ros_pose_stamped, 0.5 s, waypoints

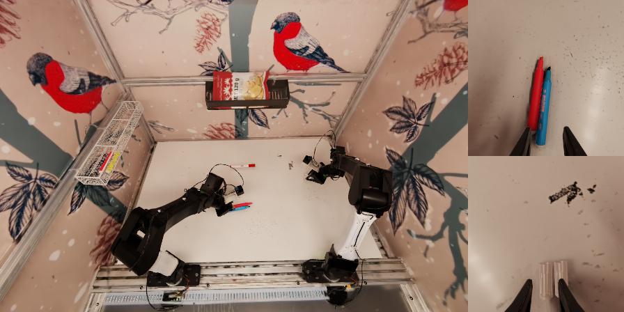R 433 -338 28, 31 40 -86, 80 -60 1, 28. L 259 77 75, 19 -55 -81, -95 -32 -1, 30. Camera -116 63 881, 64 0 -77, -2 -100 -1
right_pose: {position: {x: 0.4332, y: -0.3380, z: 0.0283}, orientation: {x: -0.861, y: -0.434, z: -0.239, w: 0.113}}
right_gripper: {position: 0.0279}
left_pose: {position: {x: 0.2589, y: 0.0766, z: 0.0751}, orientation: {x: 0.771, y: -0.557, z: 0.253, w: 0.176}}
left_gripper: {position: 0.0300}

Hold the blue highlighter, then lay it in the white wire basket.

right_pose: {position: {x: 0.4251, y: -0.3346, z: 0.0126}, orientation: {x: -0.865, y: -0.435, z: -0.221, w: 0.118}}
right_gripper: {position: 0.0280}
left_pose: {position: {x: 0.2680, y: 0.0609, z: 0.0458}, orientation: {x: 0.725, y: -0.603, z: 0.276, w: 0.186}}
left_gripper: {position: 0.0304}
